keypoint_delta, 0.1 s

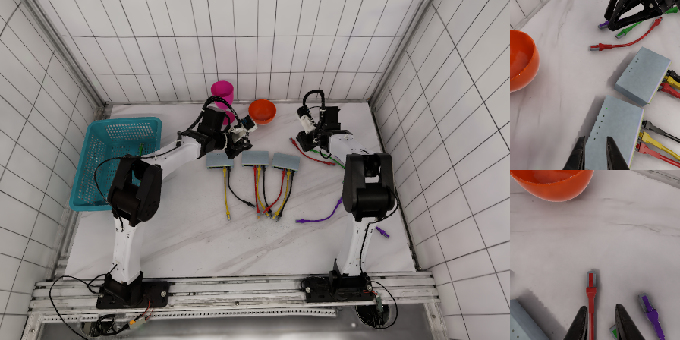R 185 854 610, -34 75 57, 86 0 51, 23. L -16 825 556, 72 62 32, 41 0 -91, 16. Camera 915, 1 88 48, 100 -1 0

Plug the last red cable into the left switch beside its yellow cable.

R496503497495501494502502499 L500505500500502494497502502
